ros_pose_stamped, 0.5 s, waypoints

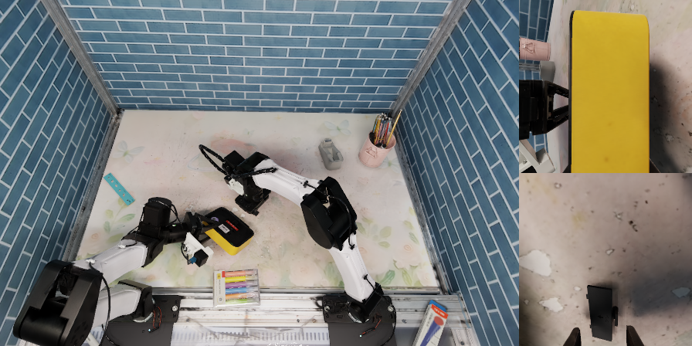R 307 -3 28, -1 -1 -100, 75 -66 0, 31. L 216 121 63, 28 -83 -48, -44 34 -83, 41. Camera -98 -5 909, 52 -2 -85, 0 -100 2
right_pose: {position: {x: 0.3075, y: -0.0032, z: 0.0278}, orientation: {x: 0.912, y: 0.411, z: -0.007, w: 0.005}}
right_gripper: {position: 0.0305}
left_pose: {position: {x: 0.2164, y: 0.1207, z: 0.0632}, orientation: {x: -0.269, y: 0.818, z: -0.509, w: 0.004}}
left_gripper: {position: 0.0408}

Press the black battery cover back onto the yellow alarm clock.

right_pose: {position: {x: 0.3082, y: -0.0015, z: 0.0114}, orientation: {x: 0.912, y: 0.411, z: -0.005, w: -0.002}}
right_gripper: {position: 0.0316}
left_gripper: {position: 0.0000}
